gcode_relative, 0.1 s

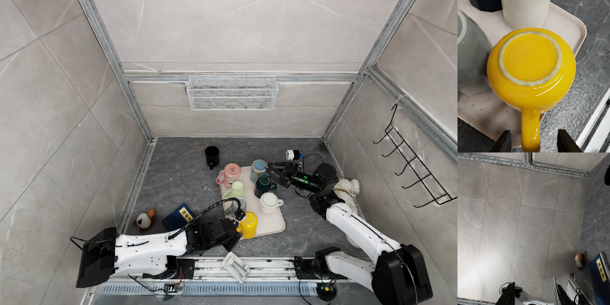R 290 -95 307, 41 91 4, 14 -2 -99, 35. L 118 32 96, 36 -56 -74, -75 -65 13, 41. Camera -116 68 891, 64 0 -77, 0 -100 0

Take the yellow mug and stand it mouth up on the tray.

T1 G91 G1 X0.0 Y0.0 Z0.0 A0.0 B0.0 C0.0 S33.8
T2 G91 G1 X0.0 Y0.0 Z0.0 A0.0 B0.0 C0.0 S41.7
